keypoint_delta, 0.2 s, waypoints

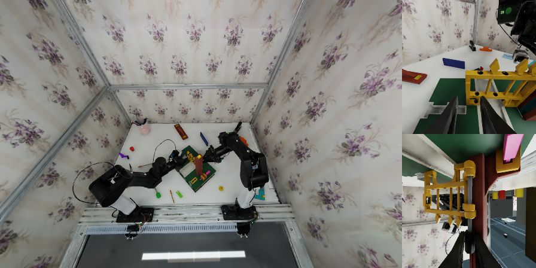R 15 695 383, -87 41 -29, 31 -1 -95, 14. L -110 755 435, 73 20 65, 67 -1 -74, 33. Camera 883, 0 76 65, 100 0 0

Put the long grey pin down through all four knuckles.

R499507501506504485497504511 L488492489503498499497498505
